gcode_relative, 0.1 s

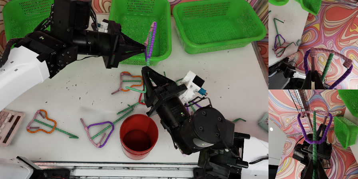R 220 -29 313, 88 47 6, -4 19 -98, 7. L 310 -16 291, 17 -93 -33, 35 -26 90, 4. Camera -16 15 690, 45 -3 -89, -1 -100 3

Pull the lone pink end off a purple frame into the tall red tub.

T1 G91 G1 X0.0 Y0.0 Z0.0 A-0.1 B0.0 C-0.2 S4.8
T2 G91 G1 X-1.4 Y0.6 Z0.8 A0.0 B-0.3 C0.1 S2.2
